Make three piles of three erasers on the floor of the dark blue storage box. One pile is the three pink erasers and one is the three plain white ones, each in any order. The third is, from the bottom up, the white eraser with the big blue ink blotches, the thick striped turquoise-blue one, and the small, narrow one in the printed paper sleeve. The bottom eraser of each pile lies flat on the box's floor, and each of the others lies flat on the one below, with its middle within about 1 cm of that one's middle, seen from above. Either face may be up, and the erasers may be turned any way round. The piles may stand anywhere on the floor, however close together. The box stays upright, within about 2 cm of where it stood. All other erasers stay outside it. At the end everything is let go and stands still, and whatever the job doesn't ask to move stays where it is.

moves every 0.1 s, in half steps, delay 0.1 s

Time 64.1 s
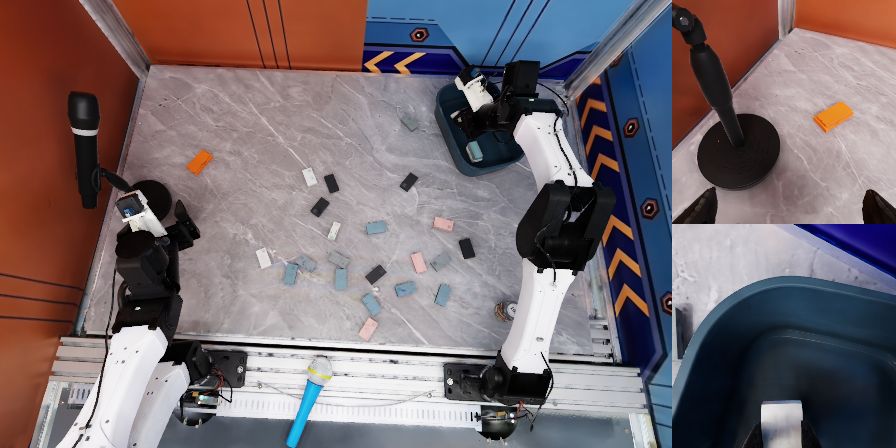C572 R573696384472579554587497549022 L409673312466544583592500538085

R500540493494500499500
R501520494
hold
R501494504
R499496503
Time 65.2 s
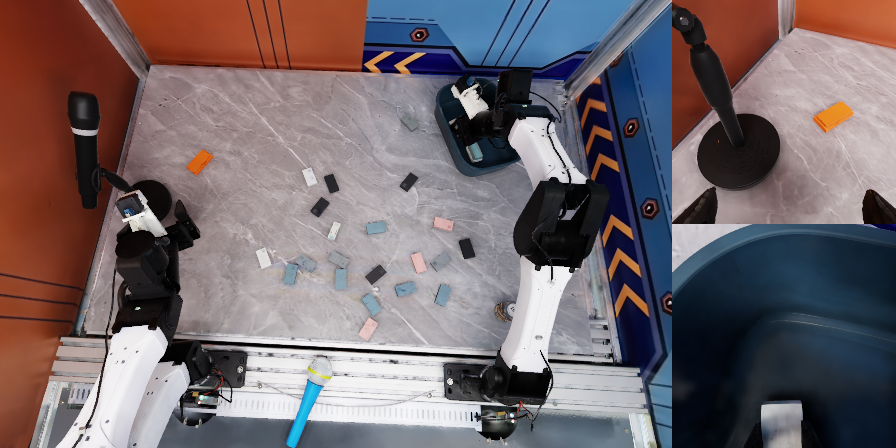C572 R573702383472581552587498549026 L409673312466544583592500538085

R500496500500500500515
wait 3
R500484500
R500472500
R513434479
R525394462
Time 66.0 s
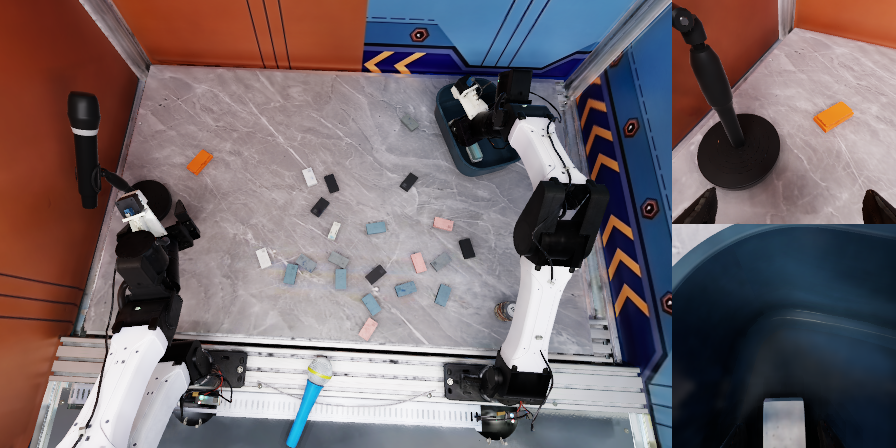C572 R573702383472581551587499549043 L409673312466544583592500538085

R525348440
R517308428507500500500
R472320422508502502500
R425360413
R377430409497506502500
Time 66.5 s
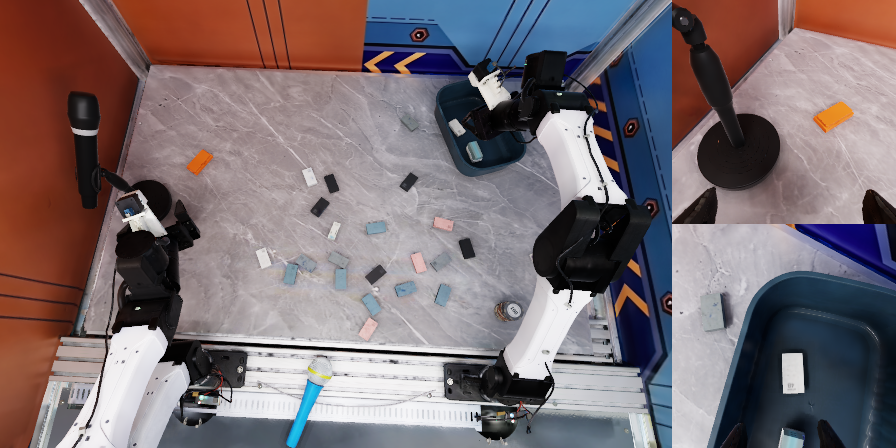C572 R574677372473580553587497549043 L409673312466544583592500538085

R348478419494508502500
R341502435497514502500
R355504452502520503500
R368494468509524503500
R371488475513526506500
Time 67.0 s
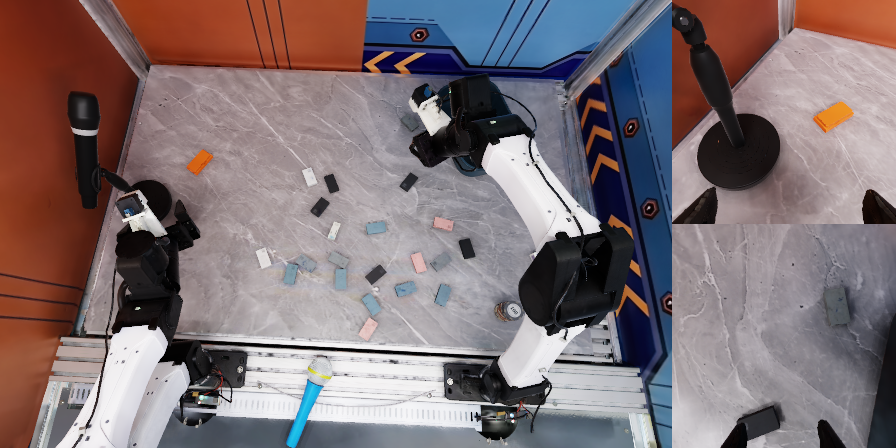C572 R540678354473585546586499551043 L409673312466544583592500538085

R367486478515526504500
R363490478513528506500
R363502478512528507496
R364518483509528506500
R372534492508526504500
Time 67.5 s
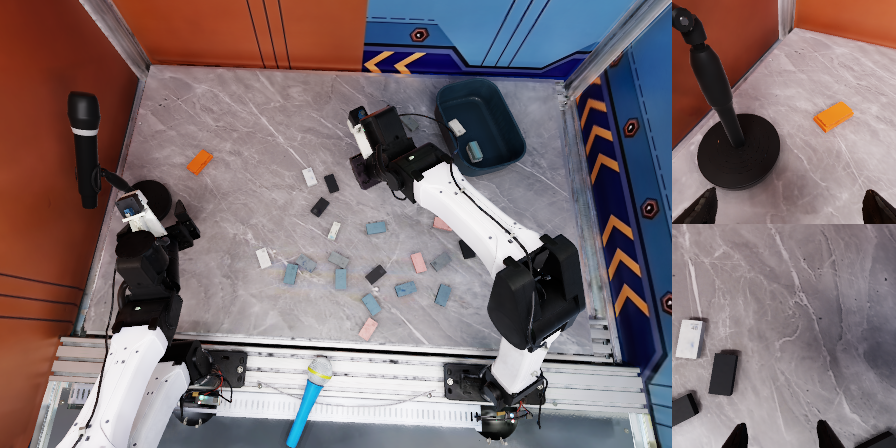C572 R509681344476583551589498545041 L409673312466544583592500538085

R377542495505524504500
R408532503505522504500
R435522510507520503500
R471512514507516503500
R490506521506514501500
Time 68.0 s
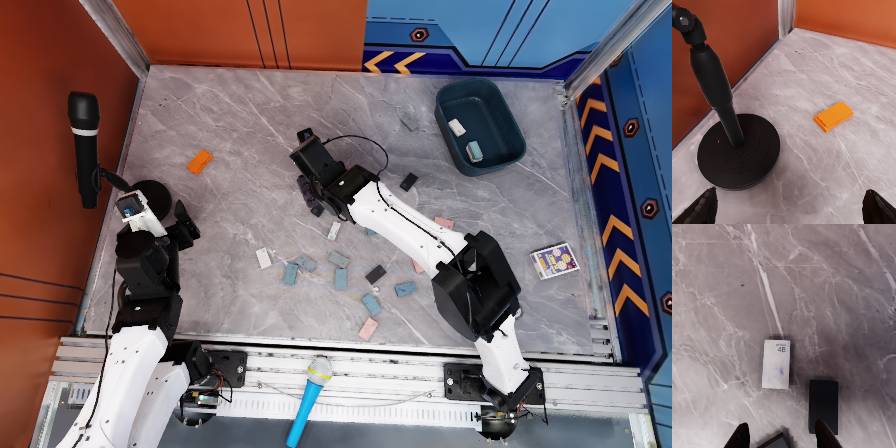C572 R485690339478582553591498540040 L409673312466544583592500538085

R500502522504512502500
R500498522504510502500
R503498519504508502500
R504496517506506501500
R504496517504506499500
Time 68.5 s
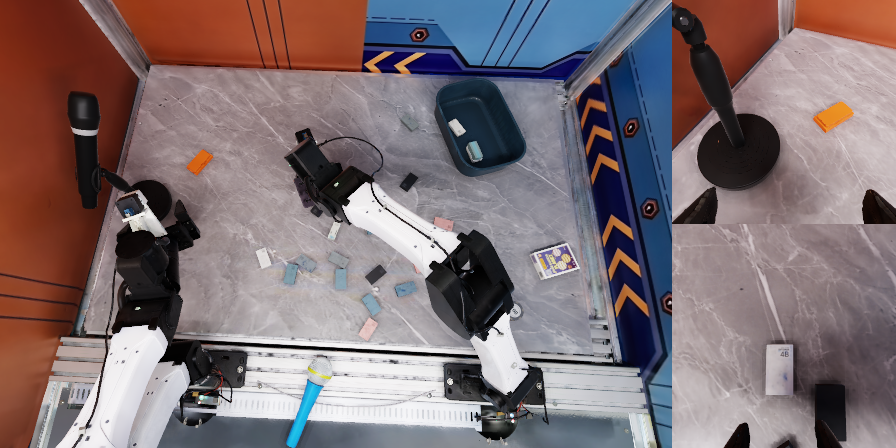C572 R485691340480582554593498537040 L409673312466544583592500538085

R504496517504506499500
R503498515503504501500
R502500511
R503500508
R502500506
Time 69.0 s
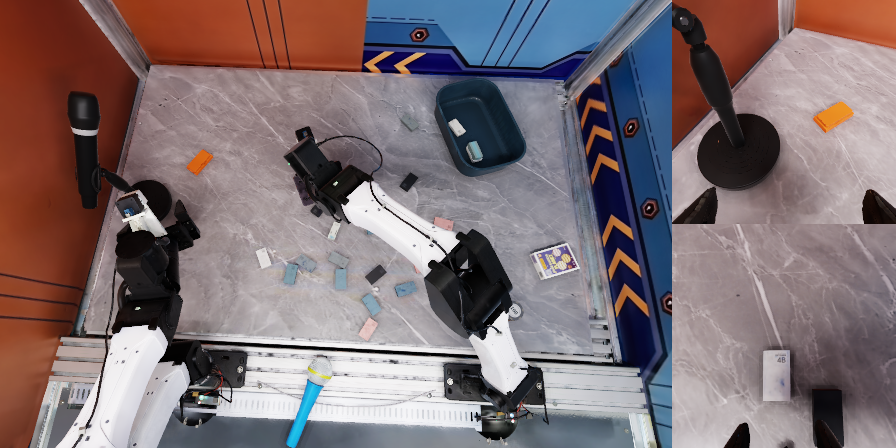C572 R485690341481581555593498536040 L409673312466544583592500538085

R501498504
hold
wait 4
R493506507
R487512516
R484522523500502500500
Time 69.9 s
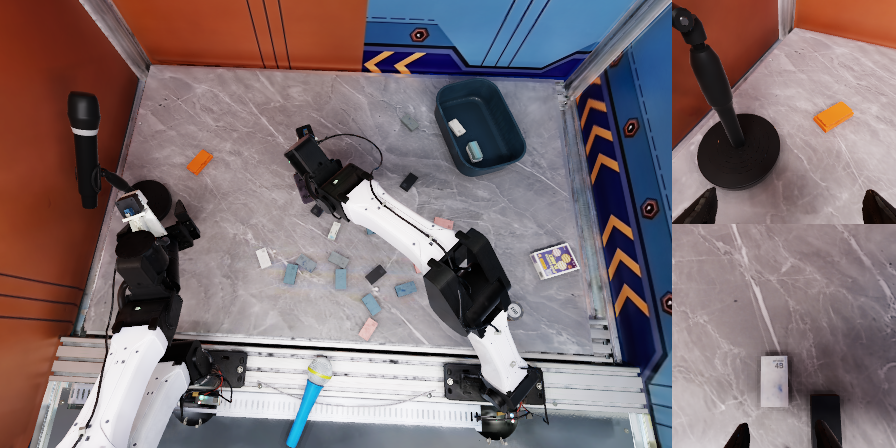C572 R484690343481581556594498535040 L409673312466544583592500538085

R486532522
R489540519
R491542516
R495544511
R496544508
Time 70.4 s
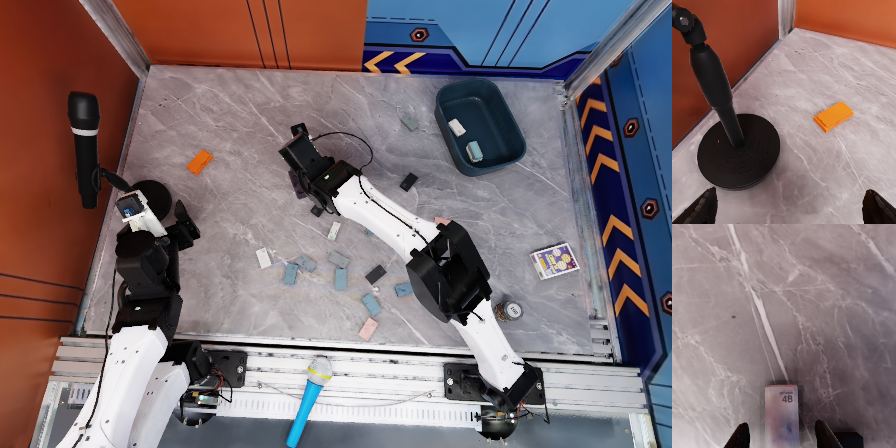C572 R481697347481581556594498535040 L409673312466544583592500538085

R494534506
R495526503
R497516502
R500510500
R501510497
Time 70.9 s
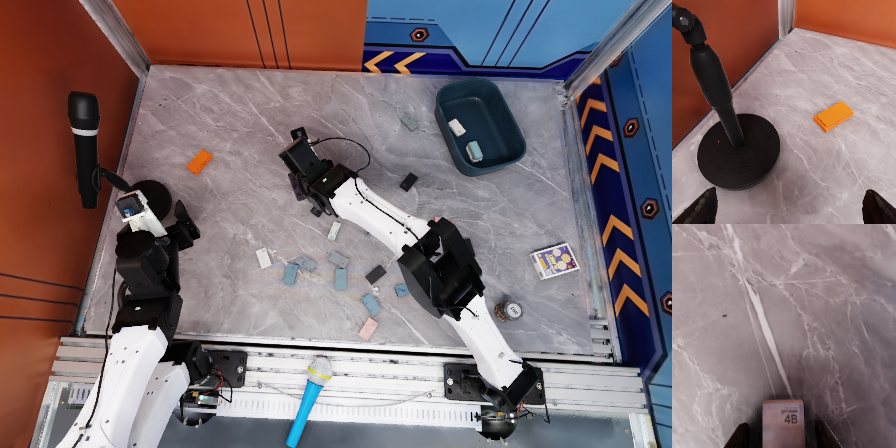C572 R480702348481580556594498534040 L409673312466544583592500538085

R502512496
R504512495
R504512495
R504512495
R504510495
R504510495
R504508495
R502506496
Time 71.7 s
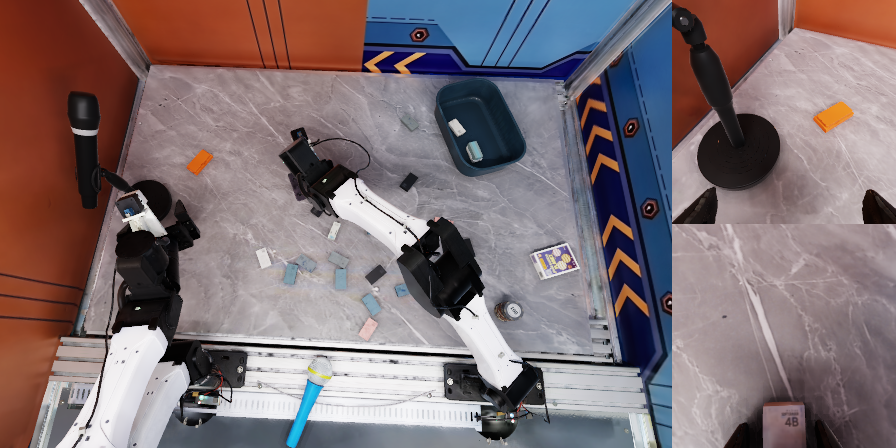C572 R480703348481580556594498534040 L409673312466544583592500538085

R501502497
R501502497
hold
R501502497500500500475
R501502497499500498475
R502502496499500498487
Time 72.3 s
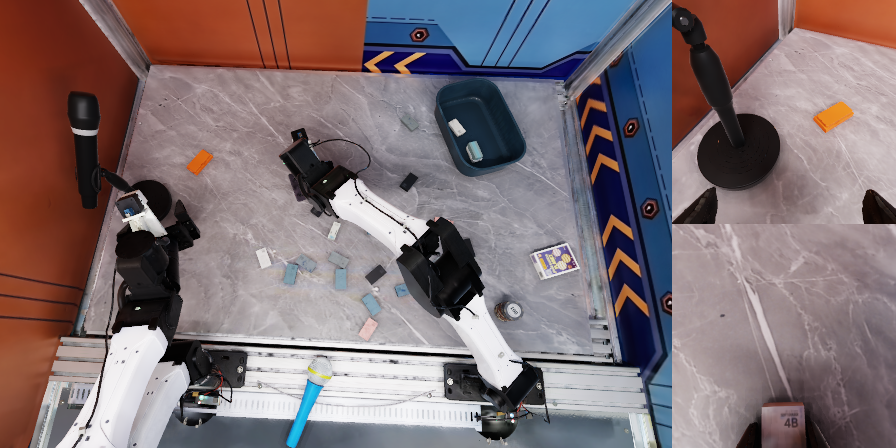C572 R480703349481580557594498534026 L409673312466544583592500538085

R502502496499500498493
R503502498499500498493
R503502498499500498493
R503498498
R503496498
R503478498
R503462498
R523430473
R543398452
R579362457
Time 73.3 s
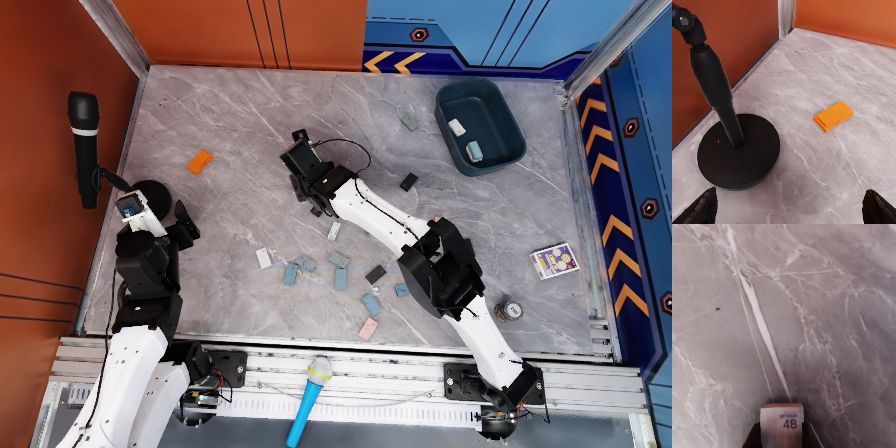C572 R483703346483582555594497534023 L409673312466544583592500538085

R600328481507496507490
R620322521513492513490
R640342541512490511490
R650380549508486509490
R647410544506480506490
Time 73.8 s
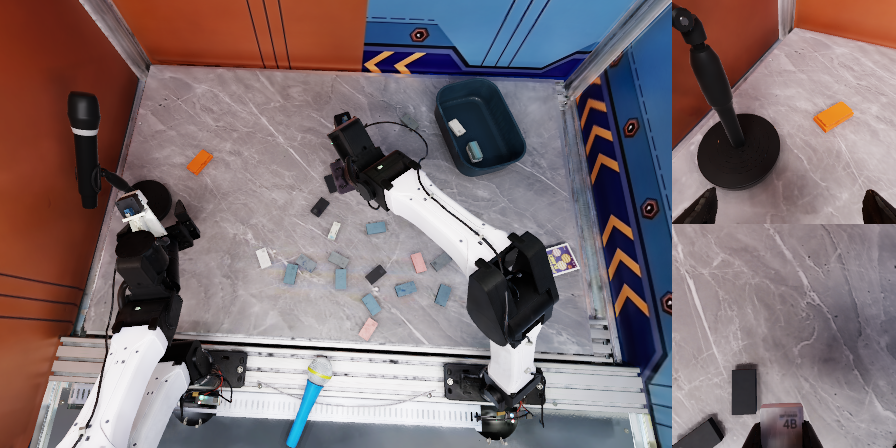C572 R508682345485582555595496532023 L409673312466544583592500538085

R641430543505474504490
R636434546506472506490
R632436554510470508490
R629434561513470508490
R623442572516468509490
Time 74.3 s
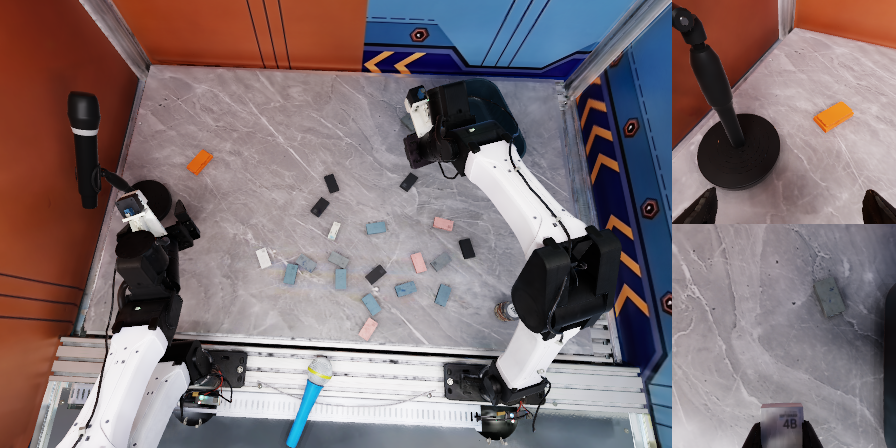C572 R544678356484585550594497535023 L409673312466544583592500538085

R618464580514468507490
R604514577508470504490
R594550572503472505490
R553554554503474505490
R520540542509478506490
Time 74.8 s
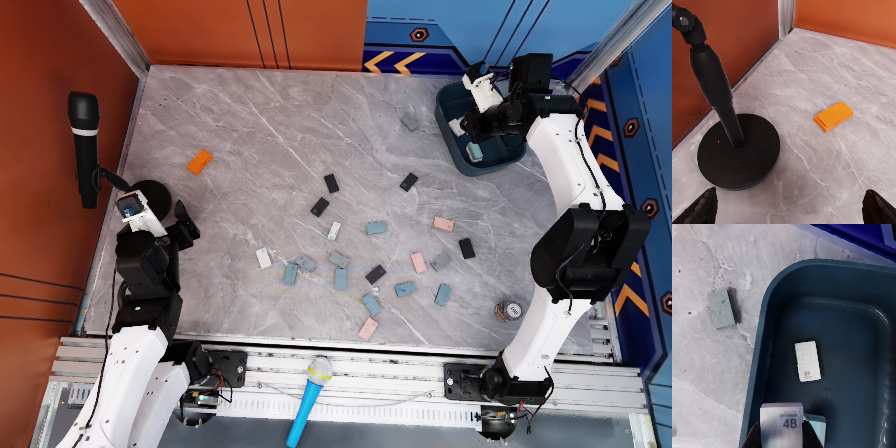C572 R573681371480584551591498541023 L409673312466544583592500538085

R488510529512480507490
R477484530516484506490
R479472530516488506490
R483468528516490506490
R482468527516490506490
